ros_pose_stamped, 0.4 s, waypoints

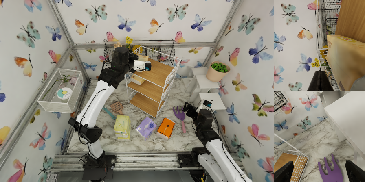R 296 -318 196, 94 -11 -32, -25 -88 -41, 89. L 451 60 488, 88 -42 -21, -20 9 -98, 0. Camera -118 60 878, 63 0 -77, -1 -100 -1
right_pose: {position: {x: 0.2956, y: -0.3176, z: 0.1956}, orientation: {x: -0.778, y: 0.229, z: -0.576, w: 0.096}}
right_gripper: {position: 0.0894}
left_pose: {position: {x: 0.4510, y: 0.0603, z: 0.4876}, orientation: {x: -0.419, y: 0.657, z: -0.530, w: 0.335}}
left_gripper: {position: 0.0000}

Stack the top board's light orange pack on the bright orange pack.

right_pose: {position: {x: 0.2956, y: -0.3177, z: 0.1958}, orientation: {x: -0.778, y: 0.229, z: -0.577, w: 0.096}}
left_pose: {position: {x: 0.4711, y: 0.0507, z: 0.4203}, orientation: {x: -0.451, y: 0.721, z: -0.443, w: 0.284}}
